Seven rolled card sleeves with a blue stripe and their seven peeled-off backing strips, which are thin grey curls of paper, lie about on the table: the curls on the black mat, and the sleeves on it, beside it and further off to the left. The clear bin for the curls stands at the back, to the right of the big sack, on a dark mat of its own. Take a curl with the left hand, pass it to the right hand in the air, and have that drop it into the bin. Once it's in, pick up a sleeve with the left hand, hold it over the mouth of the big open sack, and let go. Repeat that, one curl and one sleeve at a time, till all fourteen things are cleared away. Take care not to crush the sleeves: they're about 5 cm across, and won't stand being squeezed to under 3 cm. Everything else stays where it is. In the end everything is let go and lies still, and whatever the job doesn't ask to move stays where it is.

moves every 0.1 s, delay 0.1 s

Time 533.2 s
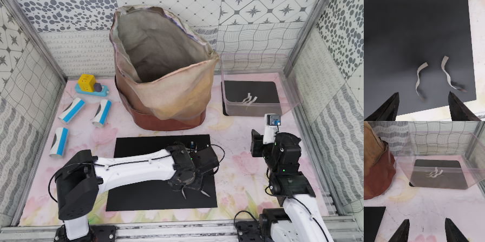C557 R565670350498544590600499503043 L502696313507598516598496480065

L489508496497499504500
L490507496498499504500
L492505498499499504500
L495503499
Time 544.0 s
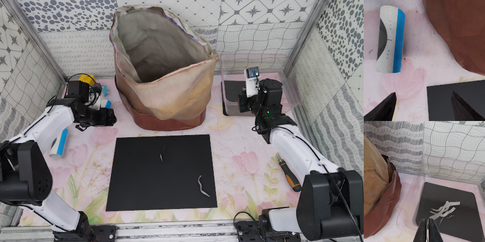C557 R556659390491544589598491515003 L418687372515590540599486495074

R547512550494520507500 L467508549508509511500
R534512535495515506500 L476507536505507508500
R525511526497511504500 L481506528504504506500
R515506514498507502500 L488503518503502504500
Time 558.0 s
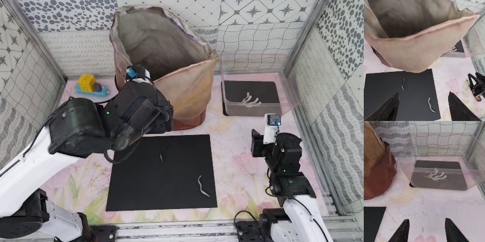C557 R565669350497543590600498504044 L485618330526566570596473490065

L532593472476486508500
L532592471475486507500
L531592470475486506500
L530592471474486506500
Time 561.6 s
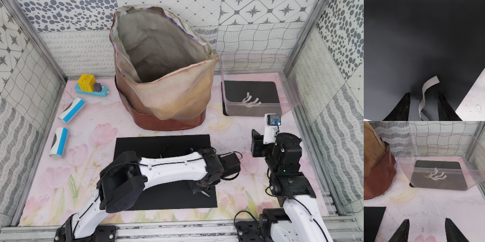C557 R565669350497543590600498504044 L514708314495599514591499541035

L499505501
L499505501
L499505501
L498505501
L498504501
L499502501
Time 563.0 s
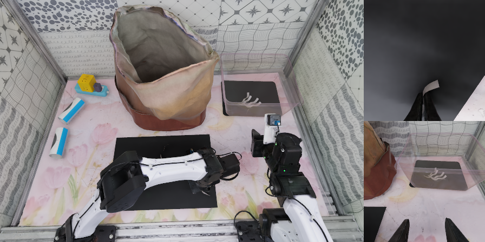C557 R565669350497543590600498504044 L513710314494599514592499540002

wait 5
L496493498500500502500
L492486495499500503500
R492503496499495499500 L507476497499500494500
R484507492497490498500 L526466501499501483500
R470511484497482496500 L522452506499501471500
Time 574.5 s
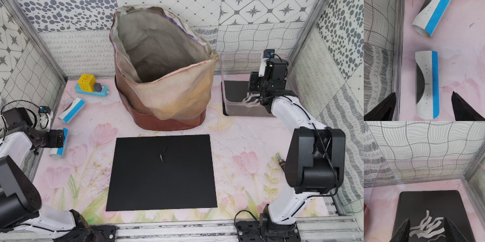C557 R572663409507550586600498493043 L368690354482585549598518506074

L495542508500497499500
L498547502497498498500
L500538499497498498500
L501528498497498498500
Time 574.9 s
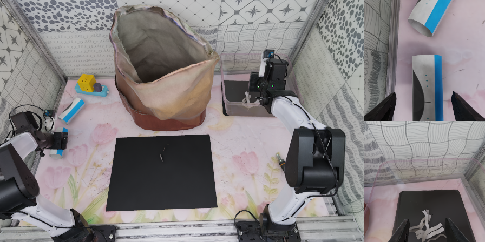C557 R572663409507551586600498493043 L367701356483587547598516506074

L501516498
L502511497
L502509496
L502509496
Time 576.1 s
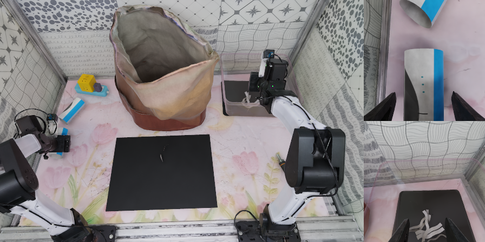C557 R572663409507551586600498493043 L367706355483588545599515508074

hold
hold
L500500500500500500465
L500500500500500500465
L500500500500500500480
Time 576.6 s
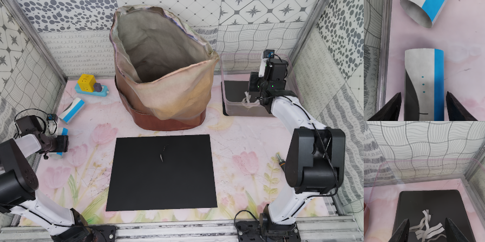C557 R572663409507551586600498493043 L367706355483587546599515508042

hold
L501502499
L501502499
L505500491496500498500
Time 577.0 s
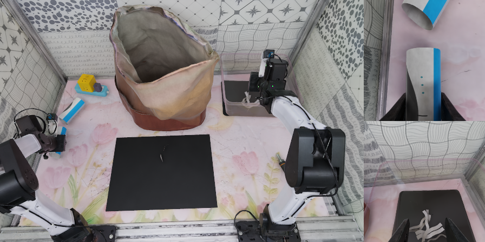C557 R572663409507551586600498493043 L367706355483587546598515508041

L508497483493500497500
L510484482494500496500
L512470482496500497500
L513456492501501498500
L512444505507502501500
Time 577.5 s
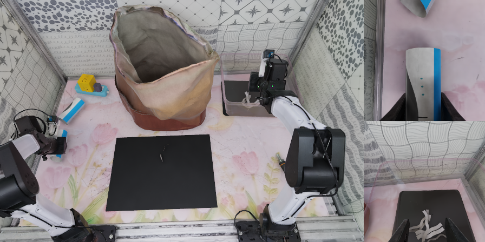C557 R572663409507551586600498493043 L370704350486590540599512507040

L509448512510503502500
L509458513509503502500
L506473508506502501500
L504480507505501500500
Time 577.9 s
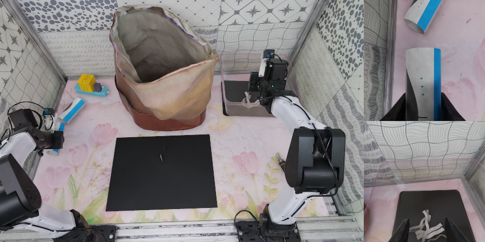C557 R572663409507550586600498493043 L372693352485588545599514506040

L502481506505501500500
L500481507505501500500
L500481507505501501500
L500480507505501501500
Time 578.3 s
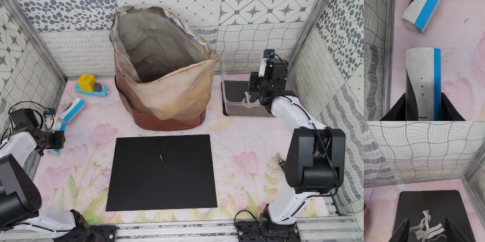C557 R572663409507550586600498493043 L373693352485588545599513506040

L500482506505501501500
L501488505504501500500
L501495502
L501501500
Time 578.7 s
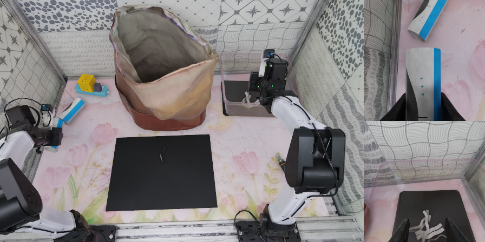C557 R572663409507550586600498493044 L373688354484586549599515506040

hold
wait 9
R498500493 L508496500500500498500
R497499487500499500500 L515491499499500496500
R494501469500498500500 L528473505503502494500
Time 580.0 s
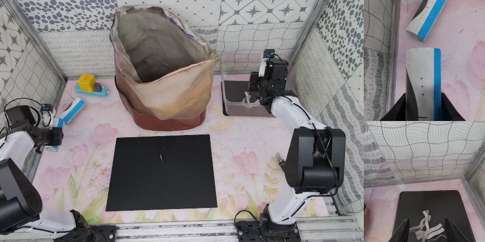C557 R572663409507550586600498493044 L374688354486586549599513505040

R492502451499497500500 L536453512507503494500
R488501433500496500500 L543434519513505495500
R486499426501495499500 L546426522515506495500
R483505421501494500500 L548427521515507495500
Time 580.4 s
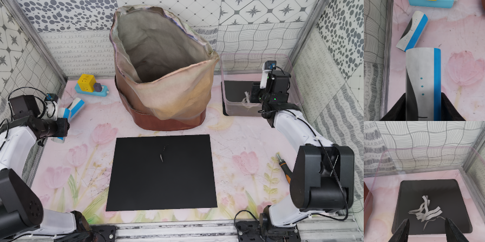C557 R572666394507552585600498493044 L385674359492582557600509500040

R482510420500493500500 L548429520514507494500
R482515421500493499500 L549430518514507494500
R483519422500493499500 L549429518515507494500
R484520433500493499500 L550428517515507494500
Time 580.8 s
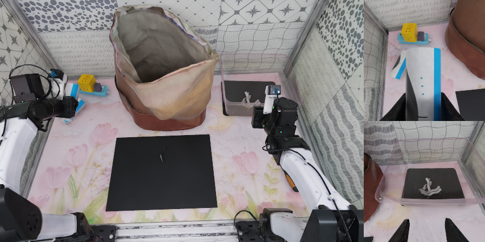C557 R568665366503547588600499497044 L403648369503569572599506490040

R487520444500494499500 L549426517516507494500
R490518462500495499500 L548427518516506494500
R492518473499496499500 L547432520516506494500
R494518484497497499500 L548436522515505494500
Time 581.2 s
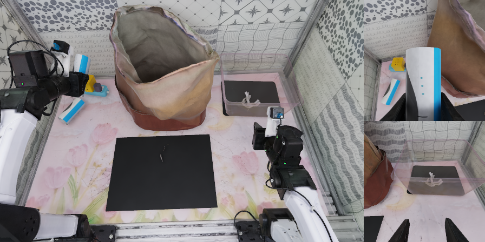C557 R566665353500541591600499500044 L419625375514555583598504481040

R495517490495497499500 L548437523516505494500
R496517493495497499500 L552436525518505493500
R496517494495498499500 L556437526520504492500
R497516494495498499500 L566453529519505491500
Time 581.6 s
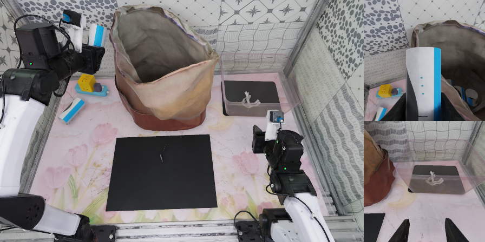C557 R566666352499540592600499501044 L437605382527538588595502470040

R497516494495498499500 L573467530517506491500
R498514495496498499500 L569491528511506493500
R498508496 L562504526508504494500
R499503498 L544509520505502496500
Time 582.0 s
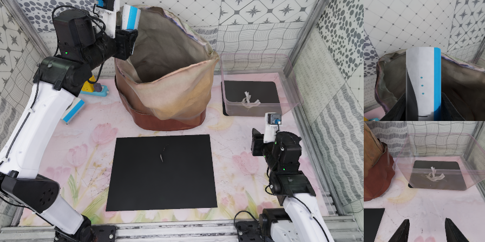C557 R565669350499544590600498503044 L463599389540526588591500458040

L530507515504500497500
L514501511503498498500
L504497509503497498500
L498496508503497498500
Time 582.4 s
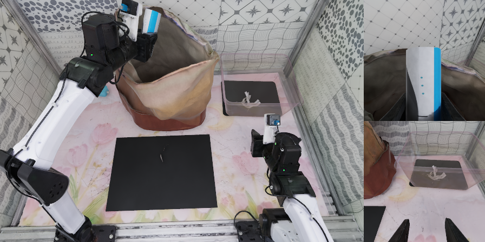C557 R565670350497544590600498504044 L473603392544525586589499455040

L498494507504497498500
L498495507504497498500
L499496506503497499500
L498499505502498499500
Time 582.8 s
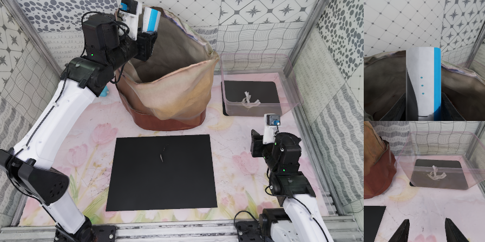C557 R564670350497544590600498504044 L473602393544523587589499455040

L499502504
L500504503
L501505502
L501506502
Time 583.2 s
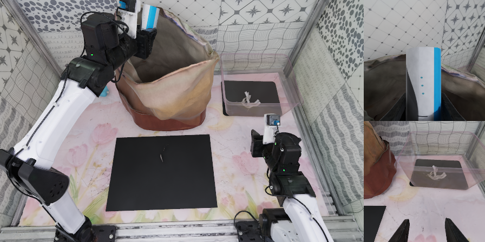C557 R564670350497544590600498504044 L473601394543520588590499457040

L501505501
L500503500
hold
hold
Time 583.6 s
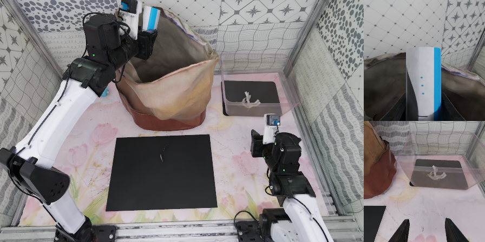C557 R564670350497544590600498504044 L473602394542521588590499457040

hold
L500500499500500500526
L500499499500500500526
L500499499500500500515
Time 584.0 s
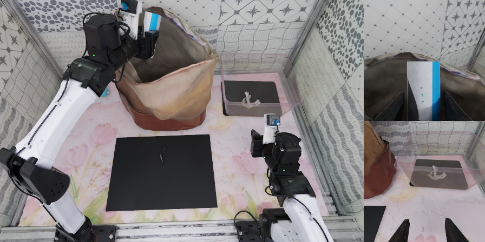C557 R564670350497544590600498504044 L473602394542521588590499457058

hold
hold
hold
hold
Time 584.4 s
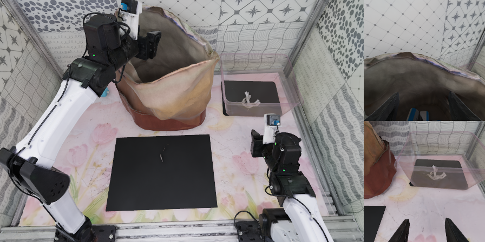C557 R565670350497544590600498504044 L473603394542521588590499457066

hold
L494500492497500500500
L489500484494500499500
L479495465492499498500
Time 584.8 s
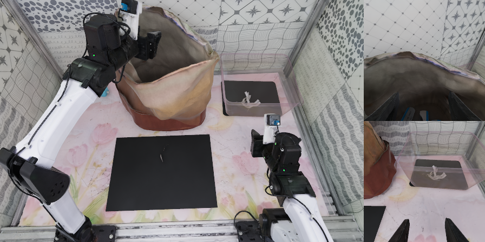C557 R565670350497544590600498504044 L473603394542523588590499457066

L470487447493497496500
L464484429494496496500
L464484419496496496500
L468498418496496496500
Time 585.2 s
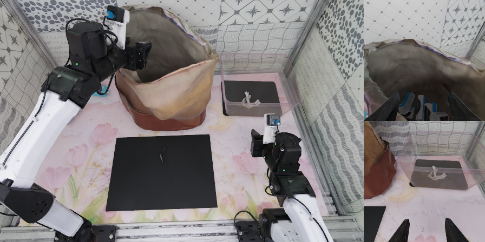C557 R565670350497544590600498504044 L465602379541528587591493459066

L474513420495497498500
L480530431494496499500
L483538441494495500500
L491553456493494501500
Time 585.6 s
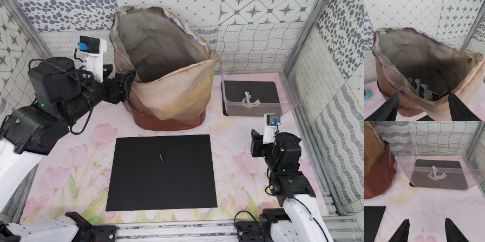C557 R565670350497544590600498504044 L459606349541530586591489460066

L497562467493494502500
L504570480493493503500
L509571487494493503500
L513568492495493502500
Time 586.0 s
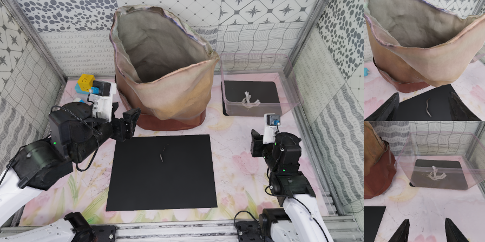C557 R565670350497544590600498504044 L461627339539541583592490462066

L514566494496493501500
L515564495497494500500
L517566495496494500500
L520572496493497502500
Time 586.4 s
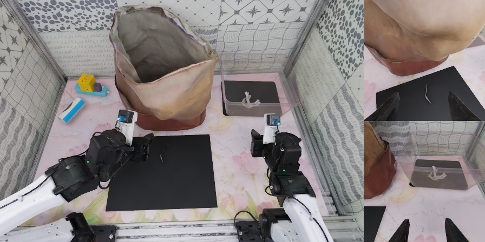C557 R565670350497544590600498504044 L466654334533551579594493465066

L522575498491498503500
L520578506486499506500
L519581513481499510500
L516567522480498509500
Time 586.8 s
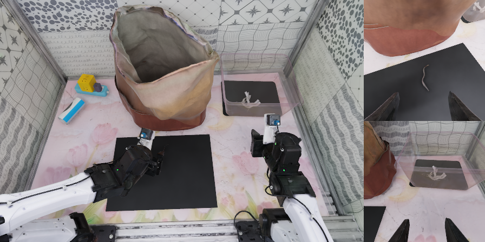C557 R565670350497544590600498504044 L472682333526566571594498467066

L513551530481496507500
L513522533488496501500
L512508529493496499500
L506503515495498499500
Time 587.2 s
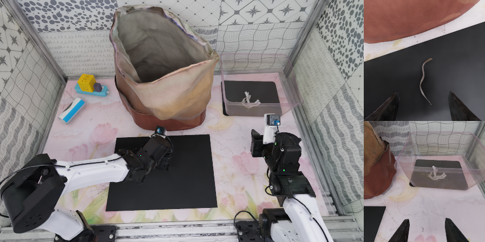C557 R565670350497544590600498504044 L476699342517580558596501471066

L502503505496499500500
L498503500497500501500
L497502500
L497502500
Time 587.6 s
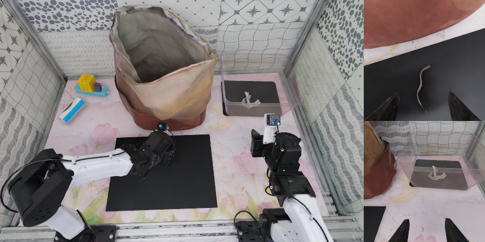C557 R565670350497544590600498504044 L477699345518580557596499472066

L497502501
L498501501
hold
hold
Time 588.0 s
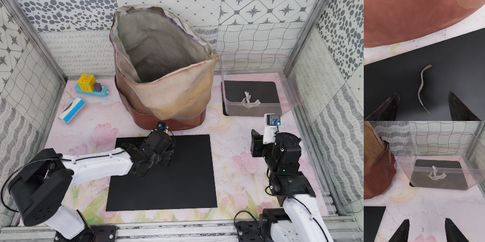C557 R565670350497544590600498504044 L477700345517581556596499472066

hold
hold
hold
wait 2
L506495510506500496469
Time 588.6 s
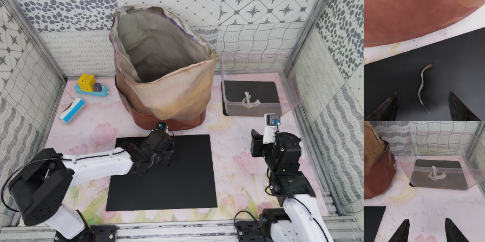C557 R565670350497544590600498504044 L477700345517582555596499472066

L513490519512501492469
L510504521512501493483
L504521518509501497500
L497533512504500501500
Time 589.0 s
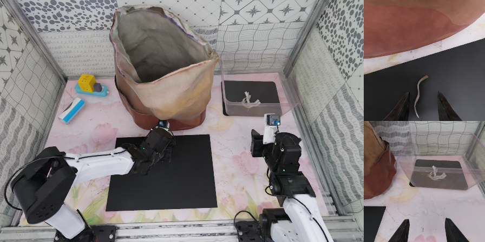C557 R565670350497544590600498504044 L479700349521576561596496472036

L496532509502500503500
L498518506
L499509504502500500500
L499503502
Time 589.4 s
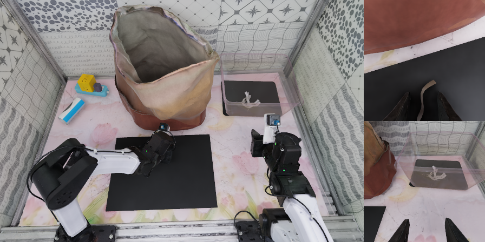C557 R565670350497544590600498504044 L478709352519577561596499473036

L498502501
L498502500
L498502500
L498502499
L499502499
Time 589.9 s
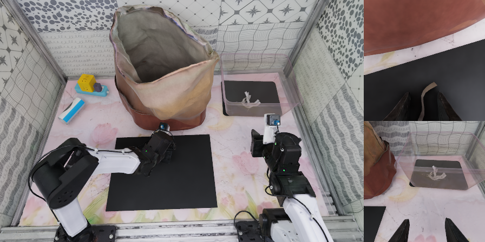C557 R565670350497544590600498504044 L478709352519577561596498473036

L498503499
L498503498
L498503498
L499501499
